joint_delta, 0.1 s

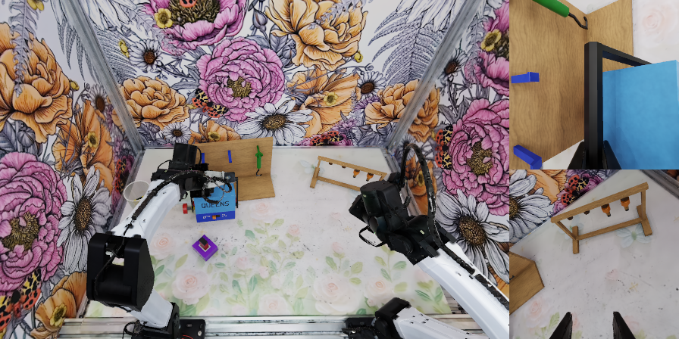R joints 29 56 59 -48 29 52, 274 -244 258, 78 -12 -61, -41 -84 -36, 31. L joints -8 91 72 -31 16 78, 411 197 185, 57 -35 -74, -81 -8 -58, 13. Camera -134 67 880, 65 -1 -76, -1 -100 0

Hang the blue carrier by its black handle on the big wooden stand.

R500500500500500500501 L500501526537518502487
